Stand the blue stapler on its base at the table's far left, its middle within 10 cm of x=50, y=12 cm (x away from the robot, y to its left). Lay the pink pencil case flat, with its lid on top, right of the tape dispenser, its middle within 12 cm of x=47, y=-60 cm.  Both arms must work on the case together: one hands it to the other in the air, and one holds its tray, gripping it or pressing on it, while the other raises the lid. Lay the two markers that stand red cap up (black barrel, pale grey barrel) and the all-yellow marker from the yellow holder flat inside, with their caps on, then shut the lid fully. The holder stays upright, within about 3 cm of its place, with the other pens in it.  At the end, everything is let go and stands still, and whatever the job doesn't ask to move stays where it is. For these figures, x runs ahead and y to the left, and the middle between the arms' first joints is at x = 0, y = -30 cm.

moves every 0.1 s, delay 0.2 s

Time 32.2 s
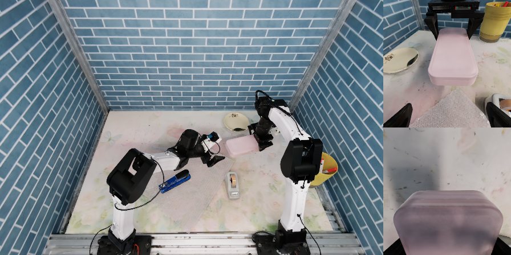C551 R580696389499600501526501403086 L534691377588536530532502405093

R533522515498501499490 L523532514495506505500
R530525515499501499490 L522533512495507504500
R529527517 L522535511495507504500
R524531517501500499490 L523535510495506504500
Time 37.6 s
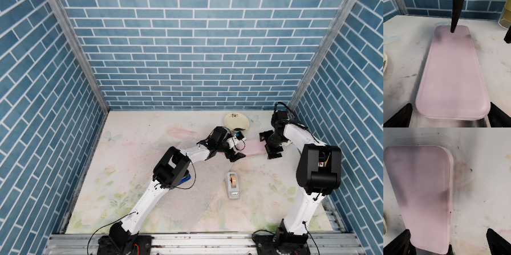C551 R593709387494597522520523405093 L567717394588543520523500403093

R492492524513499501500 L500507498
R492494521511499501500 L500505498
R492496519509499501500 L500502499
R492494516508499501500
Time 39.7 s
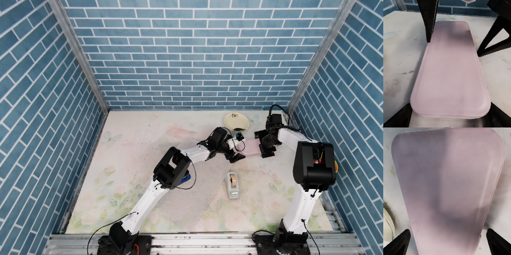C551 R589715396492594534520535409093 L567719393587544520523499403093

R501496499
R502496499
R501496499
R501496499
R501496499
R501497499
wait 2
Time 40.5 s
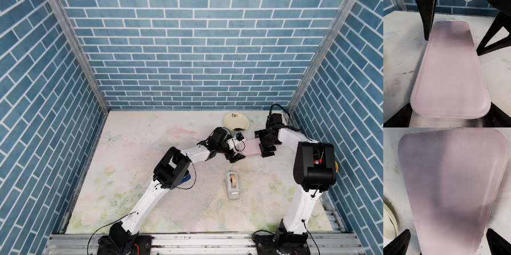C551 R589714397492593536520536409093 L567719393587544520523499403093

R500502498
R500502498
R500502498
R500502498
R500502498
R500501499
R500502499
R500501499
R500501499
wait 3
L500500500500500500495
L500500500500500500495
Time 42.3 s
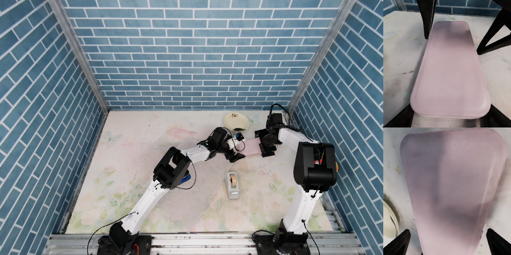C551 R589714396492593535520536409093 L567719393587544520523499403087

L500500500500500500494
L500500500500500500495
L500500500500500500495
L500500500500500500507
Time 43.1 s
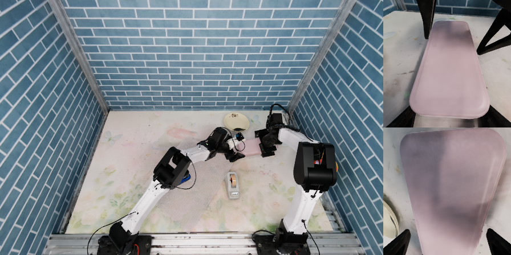C551 R589714396492593535520536409093 L567719393587544520523499403083

hold
R499500503
R497500506500501500500
R497499509500502500500
R497498513500503500500
R497499512
R497502509
R498501505
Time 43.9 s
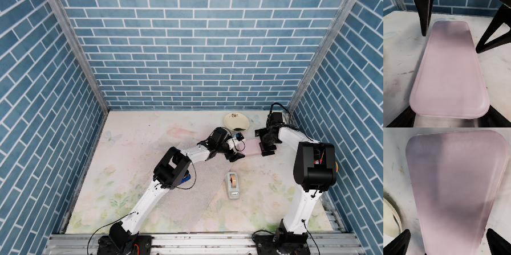C551 R589713397492593536519537409093 L567719393587544520523499403083

R498497506
R499494506
R499492506
R498487509
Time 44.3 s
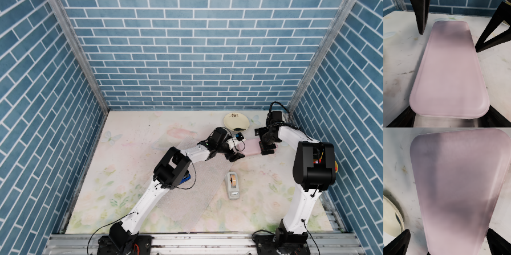C551 R589711398492593535518536409093 L567719393587544520523499403083

R498483511
R497478516
R496476518
R494474525
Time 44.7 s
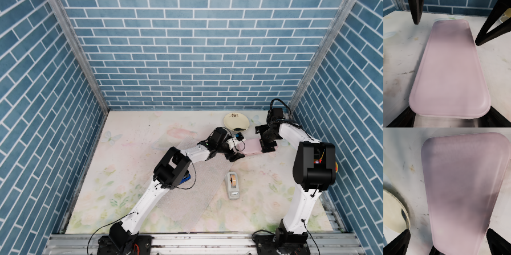C551 R589707399492593535518536408093 L567719393587544520523499403083

R493474529
R492479531
R493487528496501499500
R496498516495502499500
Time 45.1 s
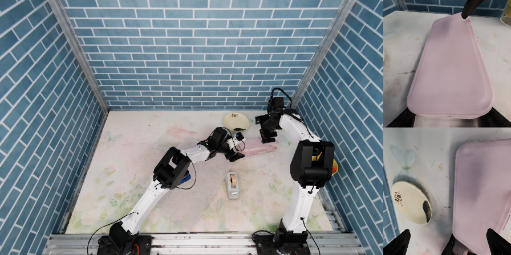C551 R587696408492592539518540410093 L567719394587544520523499403083

R496505514496502499500
R495507512497502499500
R495504520
R495504516
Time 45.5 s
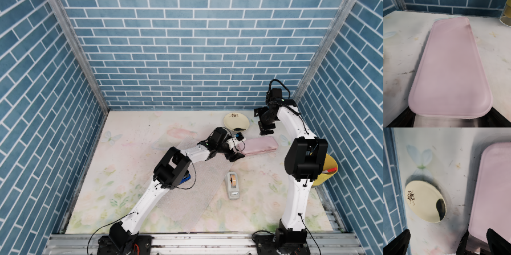C551 R586692415491592538518539410093 L567719393587544520523498403083

R496506514501501500500
R497508512501501500500
R497508514502501500500
R497508517503501500500
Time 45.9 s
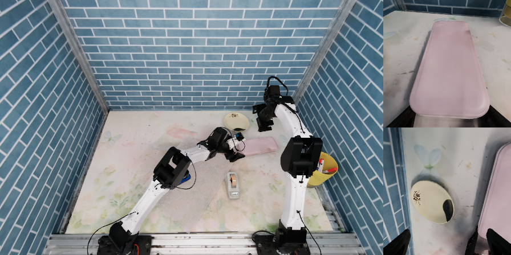C551 R585691419491591540518540410093 L567719393587544520523498403083

R496507517504501500500
R495505519505501500500
R495503520506501500500
R495503519505501500500
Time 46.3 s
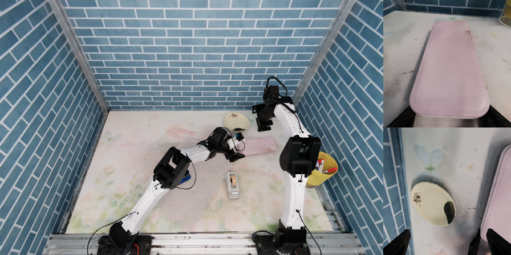C551 R585693421491591540517541410093 L567719393587544520523498403083

R496504516504501500500
R497504513503501500500
R497504511
R497504511
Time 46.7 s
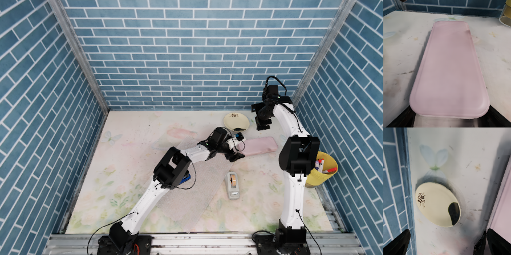C551 R584692423491590542517543412093 L567719393587544520523498403083

R497504511
R497504508
R499503505
R500500503
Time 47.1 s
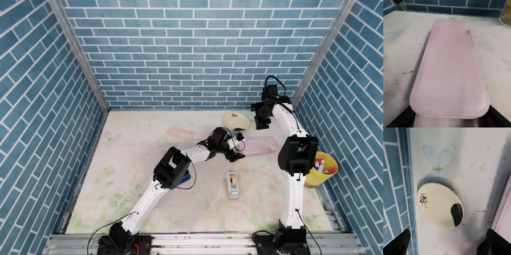C551 R584693425491590544517544412093 L567719393587544520523498403083

R502499502
hold
hold
hold
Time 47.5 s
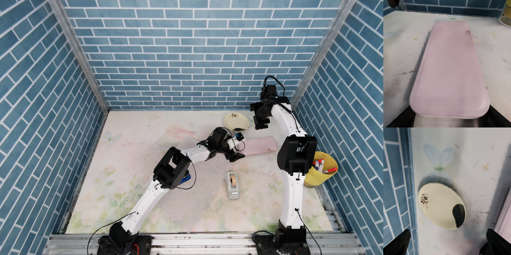C551 R583693426491589544517545412093 L567719393587544520523498403083

R503503485499500500500
R506506471497500500500
R508507457496500500500
R510492457499500499500
R510482460503500499500
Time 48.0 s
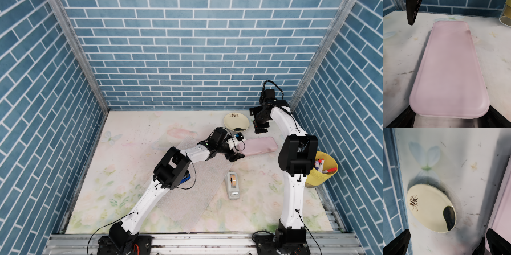C551 R583700420491592539517539410093 L567719393587544520523498403083

R512483462504500499500
R513490459502499499500
R513497458500499499500
R511508463
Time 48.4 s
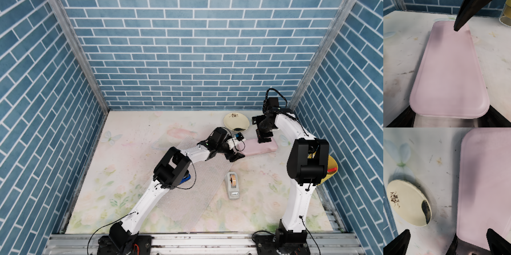C551 R585700406492593536516537408093 L567719393587544520523498403083

R509516469501499499500
R506523482
R504526493503498499500
R503518506504498499500
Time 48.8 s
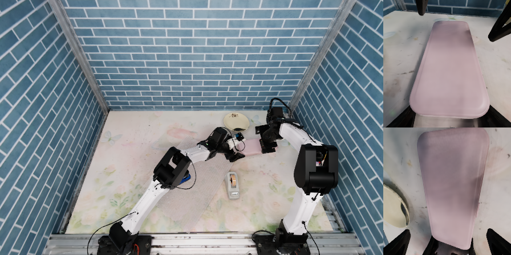C551 R587706394493594533516533407093 L567719393587544520523498403083

R501515512503498499500
R501512514
R500508513
R500499514
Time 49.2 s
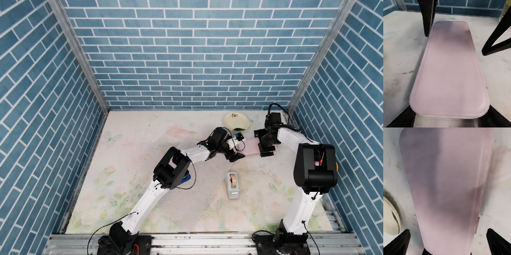C551 R587712395493594535516535408093 L567719393587544520523498403083

R500495514
R500497508
R500496506
R500492505
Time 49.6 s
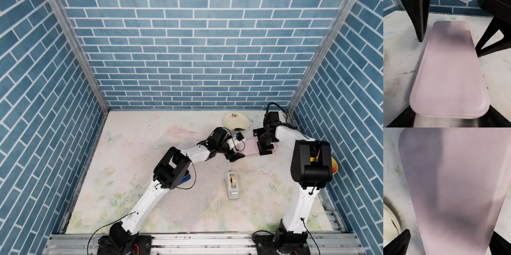C551 R588714399493594533516534407093 L567719394587544520523499403083

R500489505503499500500
R500485506503499500500
R500482506503499500500
R499478508503499500500
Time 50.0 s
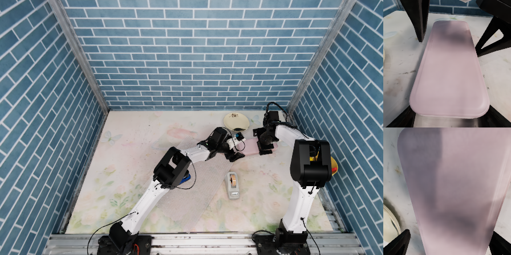C551 R588714399493594533516533407093 L567719394587544521524499403083

R499476509504499500500
R498473510504499500500
R498473511504499500500 L501500498
R497477509504499500500 L501500498
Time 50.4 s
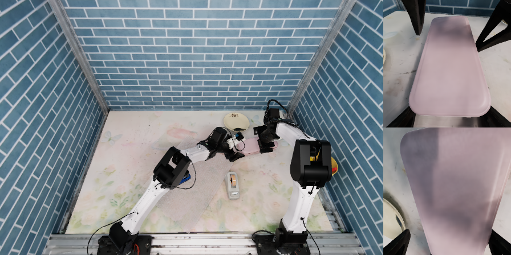C551 R588711400494594532516533407093 L566719394587544521524499403082

R496486504 L501500498500501500507
R496496496
R496498495
R496498495 L500500501501499500507
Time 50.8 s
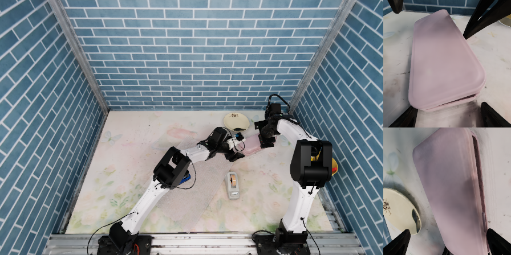C551 R588705404495593537516537409093 L567719393588544519522498402079

R496497495
R496498495
R496497496 L500500501500499500507
R497497496
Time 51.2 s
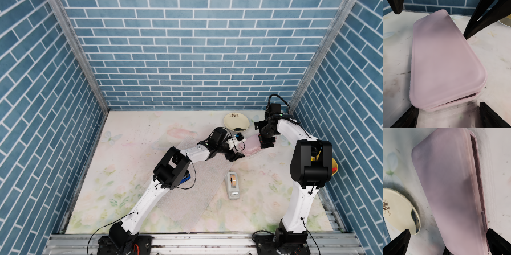C551 R588705404495593536516536408093 L567719393588544519522498402076

R498497497
R499497498 L499499502500499500507
R500497498 L499500502
R500497499
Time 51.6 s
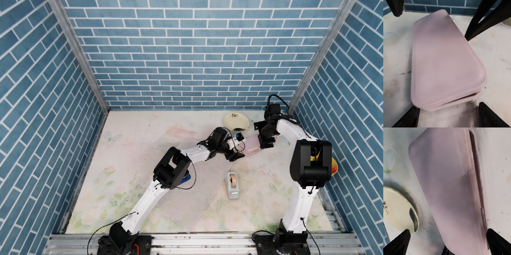C551 R588706403494593535517536408093 L567719393588544519522499402074

R501498499 L499500501500499500507
hold
hold
L499500501500500500507
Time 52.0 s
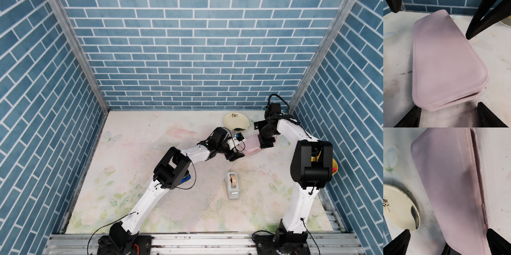C551 R587704403493593536517536408093 L567719393588544519522499402071

hold
hold
L499499501500500500507
hold
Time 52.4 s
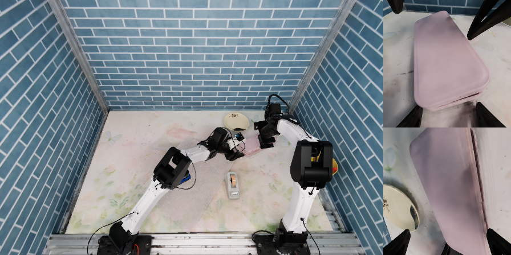C551 R587705402493593535517536408093 L567719393587545520522499403067

hold
L500499500500500500507
hold
hold
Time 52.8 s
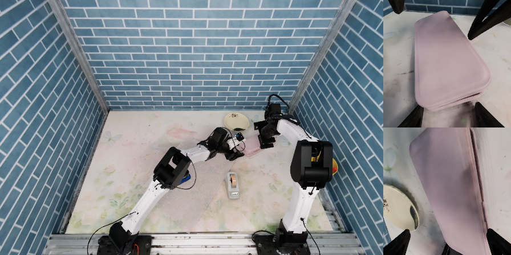C551 R587705402493593535517536408093 L567719393587545520523499403064

L500500500500500500507
hold
hold
L500499499500500500507
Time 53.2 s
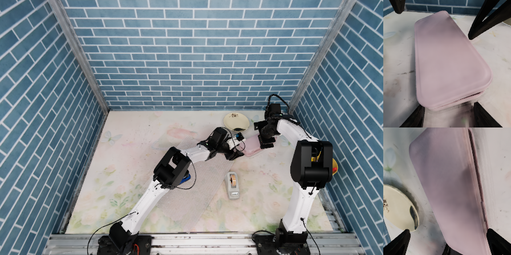C551 R587705402494593535517536408093 L567719393587545520523499403061

hold
hold
L500499499500501500507
hold
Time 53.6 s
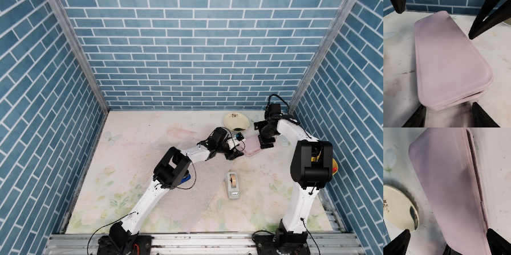C551 R587705402494593535517536408093 L567719394587545520523499403058

hold
L501500499500501500507
hold
hold
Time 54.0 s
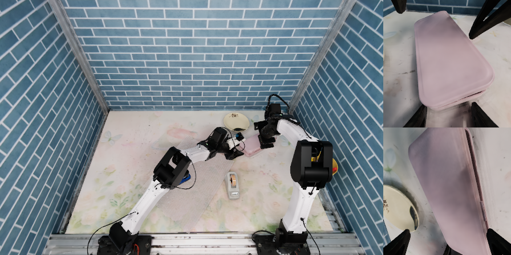C551 R587705402494593535517536408093 L567719394587545520523499403055

L501500499500501500507
hold
hold
L501499499500500499507
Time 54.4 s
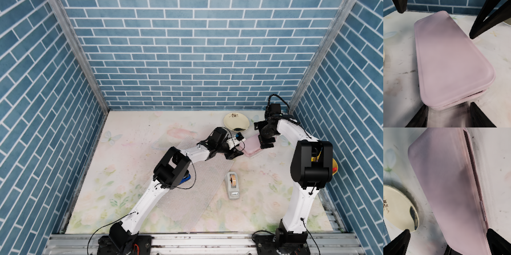C551 R587705402494593535517536408093 L566719394587545520523499403052

hold
hold
L501500499500500500507
hold
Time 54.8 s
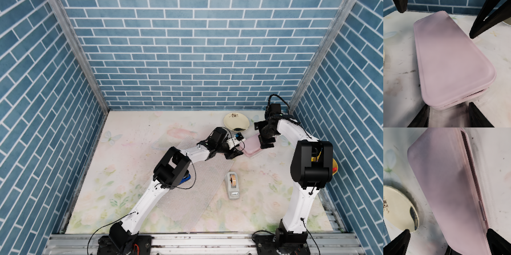C551 R588705402494593535517536408093 L566719394587545520523499403049

hold
L501500499500500500507
hold
hold
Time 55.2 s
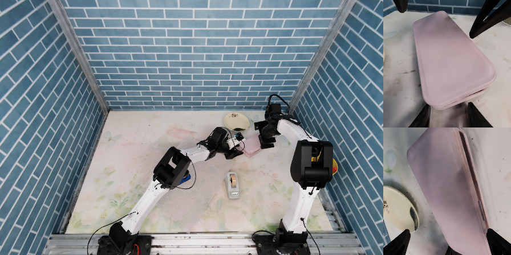C551 R588705402494593535517536408093 L566719394587545520523499403047

L501500499500500500507
hold
hold
R498500500 L501499499500500500507
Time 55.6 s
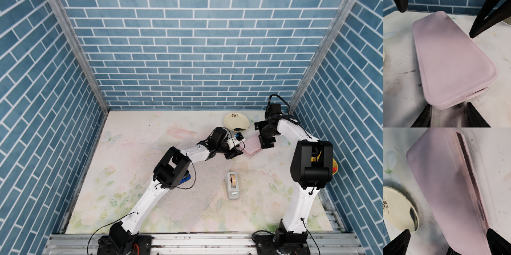C551 R588705402495593535517536408093 L566719394587545520523499403043

R498500500
R498500500
R498500500 L501500499500500500507
R498500500
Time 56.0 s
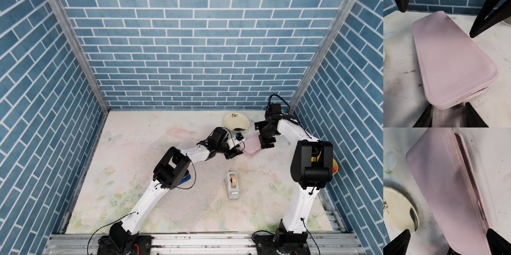C551 R588705402495593535517536408093 L566719394587545520523499403041

R498500500
R498500500 L501500498500501499507
R498500500
R498500501
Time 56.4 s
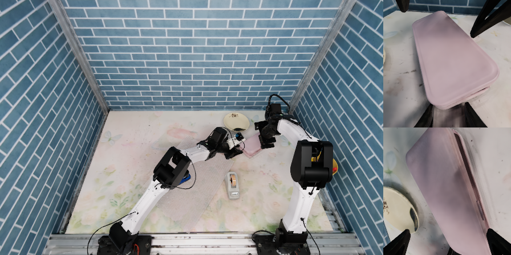C551 R588705402495593535517536408093 L566719394587545521523499403038

R498500501 L501500498499501500507
R498499501 L501500498
R498499501 L501500498
R498500501 L501499498499501500507
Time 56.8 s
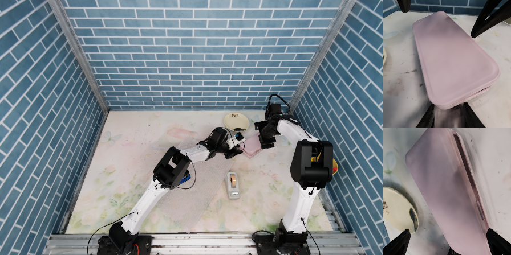C551 R588705402495593535517536408093 L566719394587544521524500403035

R498500501 L501499498
L501500498
L501500498499501500507
R498499501 L501499498
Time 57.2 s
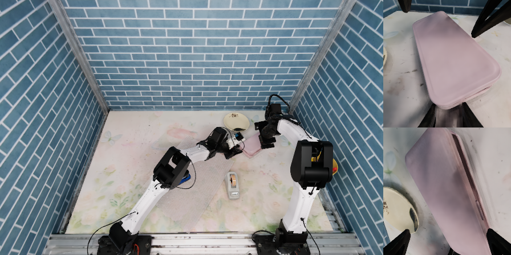C551 R588705402495593535517536408093 L566719394587544521524500403033

L501499498
L501499498500501500507
L501500498
L501500498
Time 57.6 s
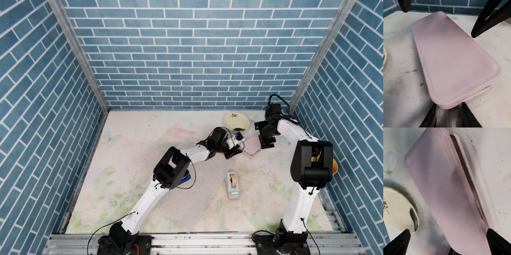C551 R588705402495593535517536408093 L566719394587544521524499403030

L501500498500501500507
L501500498
L501499499
L501499499500500500507
